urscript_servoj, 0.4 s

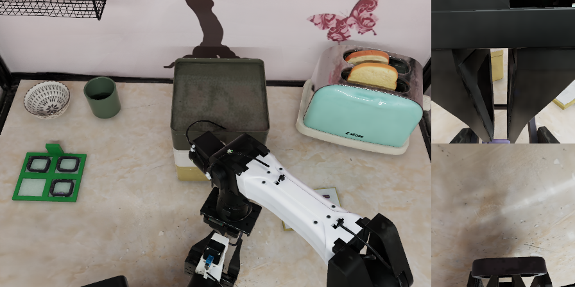R joints 40 121 105 -78 -8 65, 283 -35 95, -15 6 -99, -43 -90 1, 13. L joints -66 117 32 76 -41 -7, 271 -33 84, 90 -41 -12, -41 -91 -1, 49. Camera 5 0 867, 54 -1 -84, 1 -100 2
servoj([0.6978, 2.1189, 1.8344, -1.3672, -0.1391, 1.1347]) # right
rq_move(221) # right
servoj([-1.1452, 2.0436, 0.5545, 1.3238, -0.7211, -0.1177]) # left
rq_move(122) # left

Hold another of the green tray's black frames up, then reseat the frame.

servoj([0.6956, 2.1047, 1.8061, -1.3563, -0.1371, 1.1339]) # right
rq_move(255) # right
rq_move(162) # left
